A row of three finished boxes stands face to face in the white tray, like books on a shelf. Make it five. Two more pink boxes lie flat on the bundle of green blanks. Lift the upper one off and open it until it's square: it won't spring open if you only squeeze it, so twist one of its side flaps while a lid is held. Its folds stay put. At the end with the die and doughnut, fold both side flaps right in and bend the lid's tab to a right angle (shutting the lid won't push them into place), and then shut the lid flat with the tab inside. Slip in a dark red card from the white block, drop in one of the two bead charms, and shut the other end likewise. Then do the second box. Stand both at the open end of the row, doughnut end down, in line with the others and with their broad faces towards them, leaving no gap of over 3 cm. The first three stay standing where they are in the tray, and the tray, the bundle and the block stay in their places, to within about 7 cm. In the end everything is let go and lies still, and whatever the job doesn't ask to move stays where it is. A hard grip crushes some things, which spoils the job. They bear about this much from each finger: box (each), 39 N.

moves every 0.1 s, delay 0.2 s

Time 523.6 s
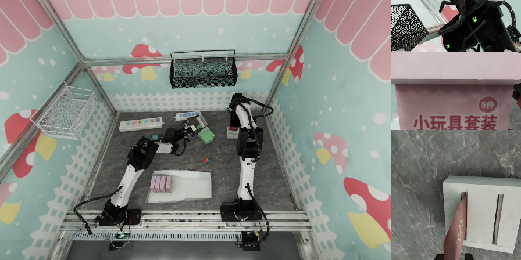C553 R559710416507597522484522404012 L507683405586465537551562441064

R500498502501500500495
R500498502
R500498502
R500498501
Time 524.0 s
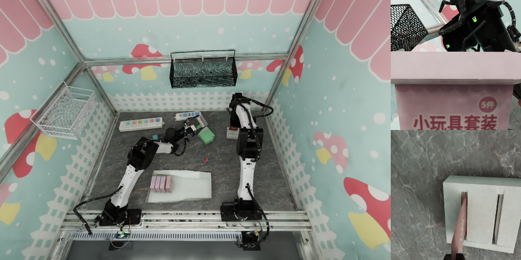C553 R559710416507597522484522404002 L507683405586465537551562441064

hold
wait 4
R500489499
R500478498
R497466497500496500500
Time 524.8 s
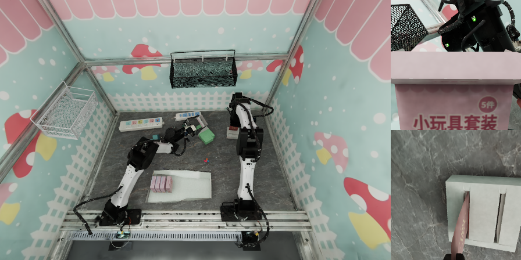C553 R559709416507597522484523404001 L507683405586465537551562441064

R495464494499493499500
R489474488497486498500
R483486485495480496500
R480494483495475495500
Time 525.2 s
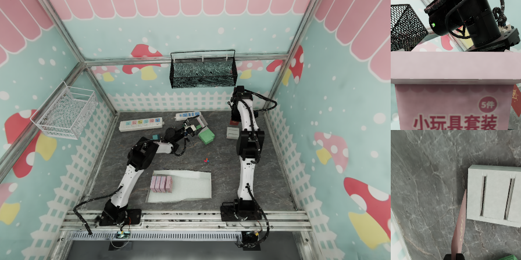C553 R559693418507595530487531406001 L507683405586465537551562441064

R475489486498472495500
R475484487500471495500
R476484488501471495500
R478488488500471494500
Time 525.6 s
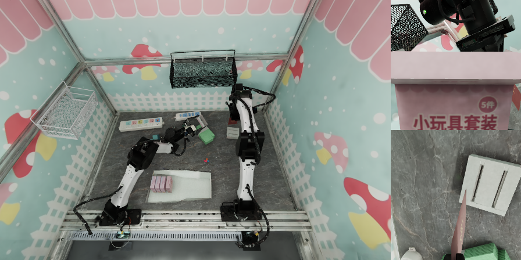C553 R554688415504595531510530405001 L507683405586465537551562441064

R478492488500471493500
R478493488500470493500
R477492488501470493500
R478490489502471493500
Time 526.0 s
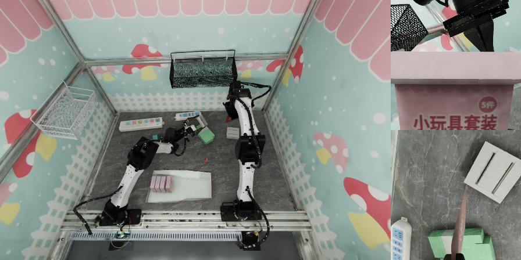C553 R548681412501594534533532411001 L507683405586465537551562441064

R478490489503471493500
R478490490503471493500
R478490490504471493500
R478490491504471492500
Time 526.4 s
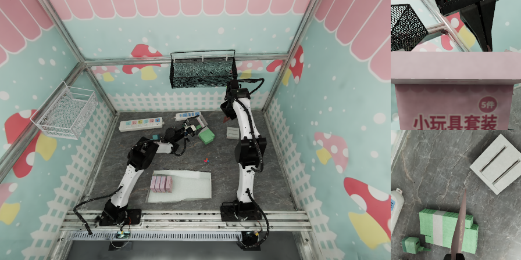C553 R542675407497593538559532426001 L507683405586465537551562441064

R478491490504471492500
R479491490505471492500
R480492489504471492500
R480492489505472492500
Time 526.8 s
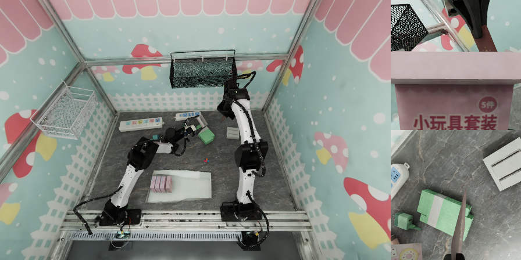C553 R537669403494591541576531443001 L507683405586465537551562441064

R479491490506472492500
R479492489506472491500
R479491490507472491500
R480492490507472491500
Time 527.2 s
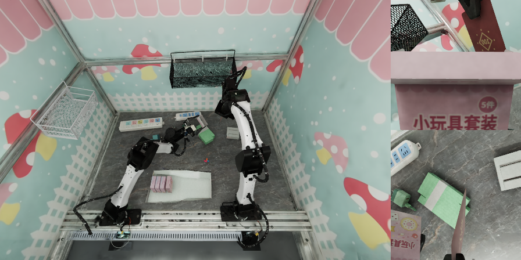C553 R533664398491589544590526466001 L507683405586465537551562441064

R480492490507472491500
R481493490507472491500
R480493490508472491500
R480494489508472491500
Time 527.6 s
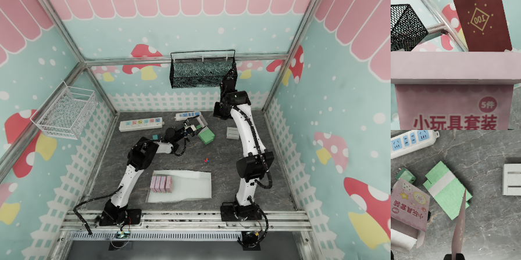C553 R528658392486587548598519494001 L507683405586465537551562441064

R480493489508472491500
R481492490509472491500
R481493490509472491500
R481495489509473491500
